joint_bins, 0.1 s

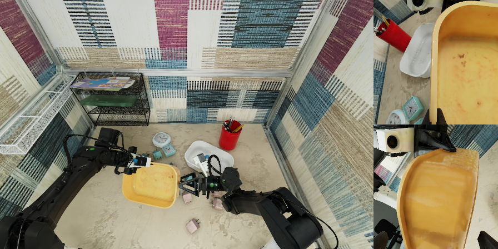R joints 27 96 31 73 -62 59, 253 -11 197, 2 100 6, 62 4 -79, 92. L joints -9 87 75 -47 52 90, 325 117 226, 17 -83 -54, -86 14 -49, 6. Camera -44 -18 840, 69 -2 -73, -2 -100 1

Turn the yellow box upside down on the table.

130 128 129 125 130 127 255 128 128 128 128 128 128 0
